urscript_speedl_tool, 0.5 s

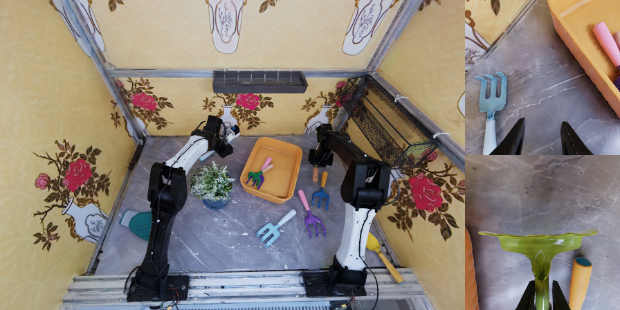R 420 734 552, 15 97 19, 94 -8 -34, 16. L -17 678 603, 44 79 43, 62 8 -78, 34. Camera 796, 0 77 64, 100 0 0

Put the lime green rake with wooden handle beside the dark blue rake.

speedl(in_tool([-0.019, -0.002, 0.075, -0.01, -0.03, 0.05]), a=5) # right
rq_move(252) # right
speedl(in_tool([0.037, 0.111, 0.023, 0.09, -0.12, 0.13]), a=5) # left
rq_move(158) # left
